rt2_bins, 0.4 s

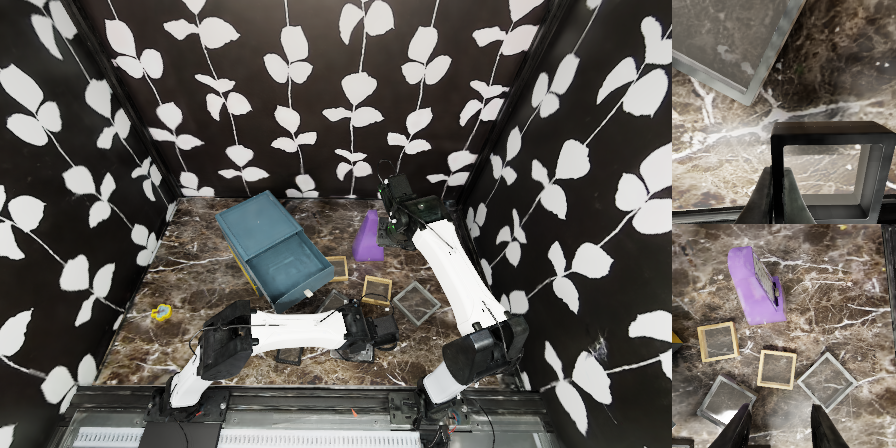R 348 -216 276, 45 -5 -89, -11 -99 0, 43. L 133 -107 58, 18 -1 -98, -8 -100 0, 7. Camera -124 -57 904, 64 -1 -77, 1 -100 2

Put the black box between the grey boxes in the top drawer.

0 128 128 128 128 128 128 137 128 128 128 127 129 128 255
